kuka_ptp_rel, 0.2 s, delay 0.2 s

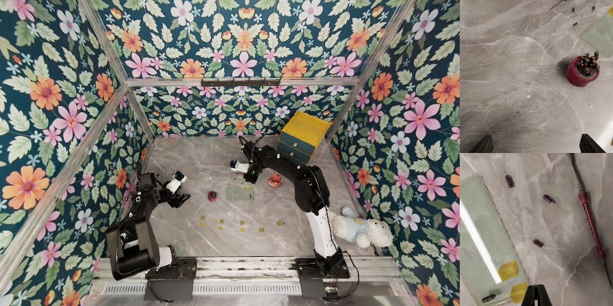R joints 33 129 107 -58 -9 -34, 389 -26 58, 5 22 -97, 92 -38 -4, 3. L joints 18 79 40 -26 43 52, 301 287 98, 50 -54 -68, -69 -72 6, 69. Camera -113 62 906, 63 0 -78, 0 -100 -1

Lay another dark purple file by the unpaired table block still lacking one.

R: PTP_REL {A1 2.40, A2 -4.26, A3 -5.85, A4 1.50, A5 1.64, A6 7.76}
R: GRIP(0.0)
L: PTP_REL {A1 -0.18, A2 4.45, A3 1.71, A4 -1.94, A5 3.83, A6 6.92}
L: GRIP(69.6)
